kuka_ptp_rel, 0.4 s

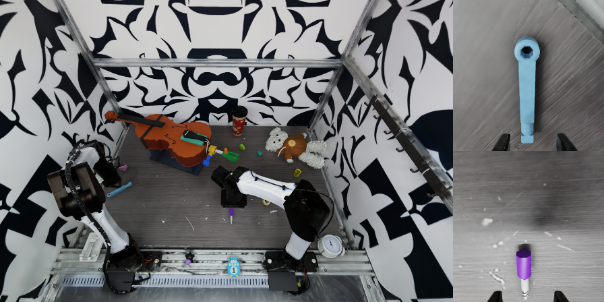R joints 49 98 68 -58 3 49, 209 -78 70, 6 0 -100, -2 -100 0, 35. L joints 27 109 80 -59 1 -99, 316 464 60, 1 0 -100, 80 60 1, 33. Camera -137 -39 897, 61 -1 -79, 0 -100 1

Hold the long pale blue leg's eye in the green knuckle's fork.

R: PTP_REL {A1 -0.28, A2 -0.09, A3 0.05, A4 0.01, A5 -0.31, A6 -0.05}
R: GRIP(35.0)
L: GRIP(33.0)
